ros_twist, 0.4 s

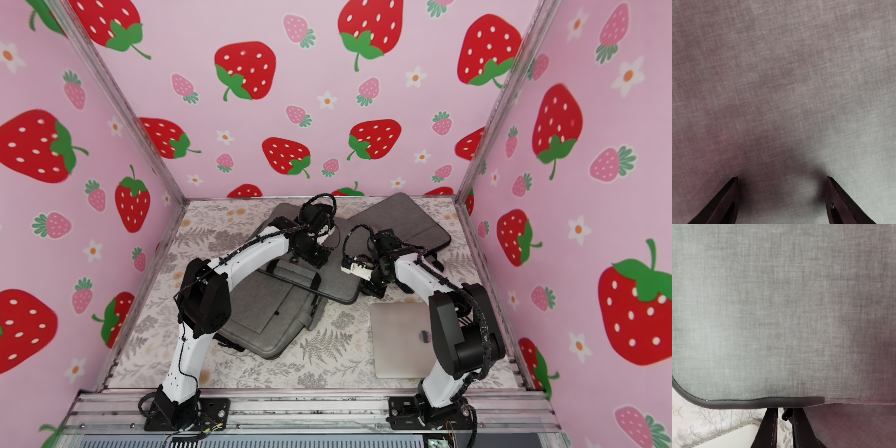R 324 -161 58, 16 39 -91, 92 -38 0, 13. L 421 -12 80, 29 -22 -93, -60 -80 0, 60. Camera -92 -88 879, 63 1 -78, 0 -100 -2

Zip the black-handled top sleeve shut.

right_twist: {linear: {x: -0.061, y: 0.024, z: -0.001}, angular: {x: 0.00, y: 0.00, z: -0.03}}
right_gripper: {position: 0.008}
left_twist: {linear: {x: 0.000, y: 0.000, z: -0.001}, angular: {x: 0.02, y: 0.00, z: 0.00}}
left_gripper: {position: 0.060}
